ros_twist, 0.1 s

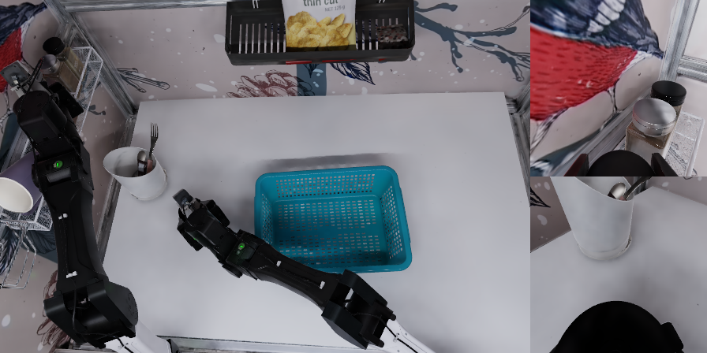R 362 297 109, 61 62 -49, 71 -70 -1, 54. L 504 552 419, 79 60 -14, 61 -79 4, 42. Camera -1 -2 1057, 44 12 -89, 6 -99 -10

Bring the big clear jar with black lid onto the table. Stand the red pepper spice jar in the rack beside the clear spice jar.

right_twist: {linear: {x: 0.000, y: 0.000, z: 0.000}, angular: {x: -0.02, y: 0.02, z: 0.00}}
right_gripper: {position: 0.021}
left_twist: {linear: {x: 0.002, y: -0.001, z: -0.013}, angular: {x: -0.02, y: 0.04, z: 0.00}}
left_gripper: {position: 0.000}
